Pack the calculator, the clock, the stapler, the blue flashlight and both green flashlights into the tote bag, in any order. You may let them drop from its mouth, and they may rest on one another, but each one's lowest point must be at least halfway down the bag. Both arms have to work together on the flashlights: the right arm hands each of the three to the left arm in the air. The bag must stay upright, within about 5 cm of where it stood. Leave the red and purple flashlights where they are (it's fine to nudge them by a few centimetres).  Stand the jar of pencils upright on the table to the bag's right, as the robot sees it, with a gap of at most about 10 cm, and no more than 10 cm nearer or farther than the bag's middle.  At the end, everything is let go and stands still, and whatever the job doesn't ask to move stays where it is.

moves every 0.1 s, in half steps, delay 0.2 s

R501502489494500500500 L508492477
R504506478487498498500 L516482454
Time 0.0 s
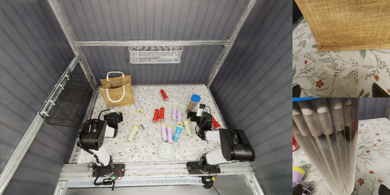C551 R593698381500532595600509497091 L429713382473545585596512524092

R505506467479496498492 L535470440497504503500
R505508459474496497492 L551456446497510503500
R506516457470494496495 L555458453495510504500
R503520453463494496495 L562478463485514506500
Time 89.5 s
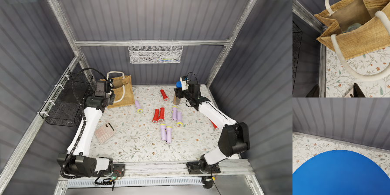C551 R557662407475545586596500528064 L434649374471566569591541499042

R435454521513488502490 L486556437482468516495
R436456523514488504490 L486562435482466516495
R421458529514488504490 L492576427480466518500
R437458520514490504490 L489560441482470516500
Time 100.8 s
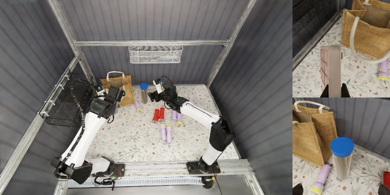C551 R511658397447539575582500558091 L440641357458566562582498557012

R498510501 L486424544527490507490
R498510501 L484428553528488504490
R498508501 L486420567532486503490
R501508502 L486430554528488504490
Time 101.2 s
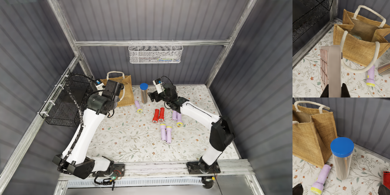C551 R511658397447539575582500558091 L441632364461561569582489556012

R501508502 L484436561530484502490
R498508501 L482440568531482499490
R498506501 L481436585535478498490
R499506502 L483446565529480500490
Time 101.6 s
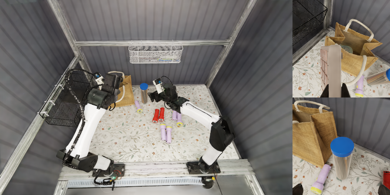C551 R511659397447539575582500558091 L442625373462555575580479556012

R501502502 L482454568529478500490
L477458571530474497490
R500496500 L473456587536468494490
R500494500 L474462570530470496490
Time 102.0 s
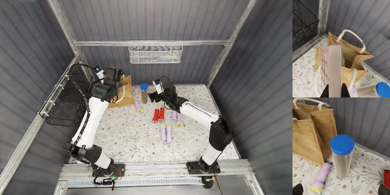C551 R511660397447540575582500558091 L442623385461549578577471557012

R500494500 L472468568530468496490
R500496500 L467470568530466497490
R500496500 L463470579534462496490
R500494500 L464474562529464498490
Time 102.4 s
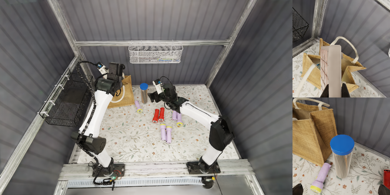C551 R511660397447540575582500558091 L443623397459545579571462559012

R500496500 L464482562527464499490
R500496500 L462482557527462499490
R500496500 L460480557527462499490
R500496500 L461484553525462499490
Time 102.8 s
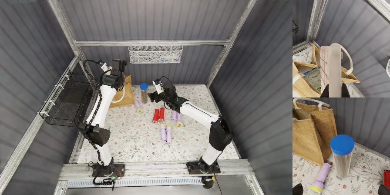C551 R511660397447540575582500558091 L442625409454541579564454561012

R500496500 L466484533519468501490
R500496500 L466488518518470503490
R500496500 L467490509514472504490
R500496500 L467492508514472504490
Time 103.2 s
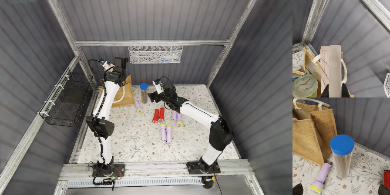C551 R511660397447540575582500558091 L441627418450538578558449563012

R500496500 L468498511512474505490
L470500511512474505490
L471498508512474505490
L471498506512476507490
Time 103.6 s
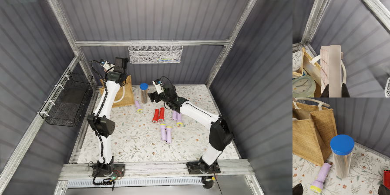C551 R511660397447540575582500558091 L440629420448537577555446563012

L471500508510476507490
L472498504509476508490
L471492500509478508490
L472490498509478508490
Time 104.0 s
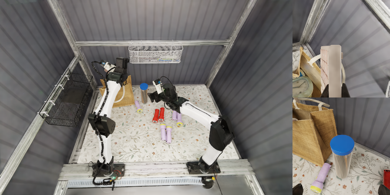C551 R511660397447540575582500558091 L440630422447536577554445563012

L472486496509478508490
L473488493507478508490
L473490493507478508490
L475488493506482507490
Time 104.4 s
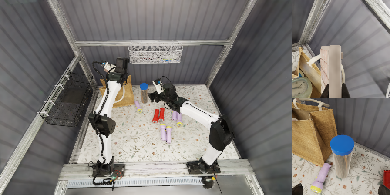C551 R511660397447540575582500558091 L439630422446535576553444564012

L479486492506484507490
L483484492506488505490
L488486493503490503490
L493492496
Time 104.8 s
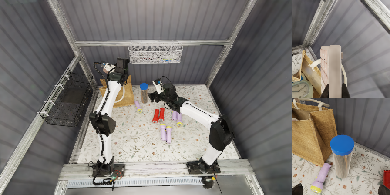C551 R511660397447540575582500558091 L437630422441533573551444566012

L497500497
L499512496
L501512498494502502490
L502512499
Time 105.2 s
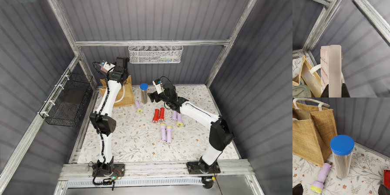C551 R511660397447540575582500558091 L436627421438530572549443566012

L502512499
L502506499
hold
L501494498
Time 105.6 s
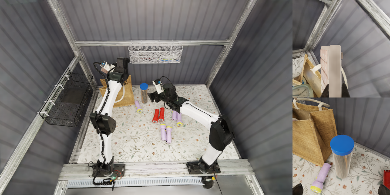C551 R511660397447540575582500558091 L436630422438531572549445567012

L501494498
L501494498
L501490498
L501488498
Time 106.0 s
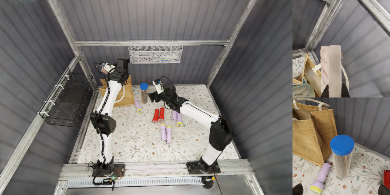C551 R511660397447540575582500558091 L436630422438532571549445568012

L501488498
L501488498
L499488498
L499488496
